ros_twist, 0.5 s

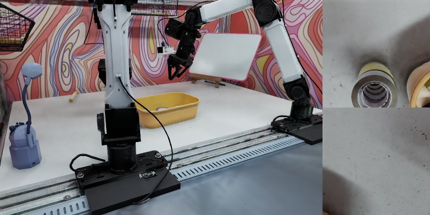R 412 -65 118, 30 17 -94, 50 -87 0, 58. L 336 209 121, 29 -13 -95, -37 -93 1, 54. Camera -461 437 320, 85 -42 -32, -45 -89 0

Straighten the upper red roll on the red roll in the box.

right_twist: {linear: {x: 0.000, y: 0.000, z: 0.000}, angular: {x: 0.00, y: 0.00, z: 0.00}}
right_gripper: {position: 0.056}
left_twist: {linear: {x: -0.011, y: 0.004, z: 0.008}, angular: {x: 0.00, y: 0.00, z: 0.00}}
left_gripper: {position: 0.054}
